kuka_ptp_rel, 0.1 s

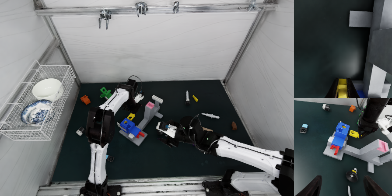R joints 49 70 42 -3 -7 -23, 233 -5 172, 46 71 -53, 89 -36 27, 69. L joints -19 123 105 -61 6 17, 430 144 77, 13 -14 -98, -59 -81 4, 15. Camera -129 82 875, 64 -2 -77, -4 -100 -1

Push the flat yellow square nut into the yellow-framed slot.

R: GRIP(69.4)
L: PTP_REL {A1 -0.29, A2 -0.12, A3 -0.32, A4 -0.17, A5 -0.28, A6 0.11}
L: GRIP(0.0)
